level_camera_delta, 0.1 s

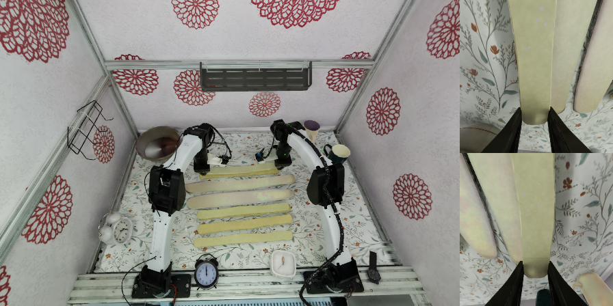R 231 811 594, 2 100 8, -6 -8 100, 35. L -121 814 563, -1 100 6, 8 6 -100, 35. Camera 892, 0 77 63, 100 0 0

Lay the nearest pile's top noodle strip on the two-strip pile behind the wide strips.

R497541516496498502490 L493539520498501501489
